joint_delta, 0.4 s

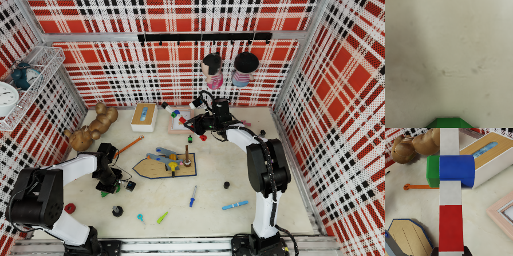R joints 16 112 81 -3 -48 -6, 464 -45 192, 34 86 -38, 82 -47 -32, 16. L joints -5 91 46 -44 1 101, 246 278 15, 0 -2 -100, -96 28 -1, 35. Camera -133 -64 879, 64 0 -77, -1 -100 -1

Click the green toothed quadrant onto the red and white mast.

R500500500500500500484 L492442547419504472465
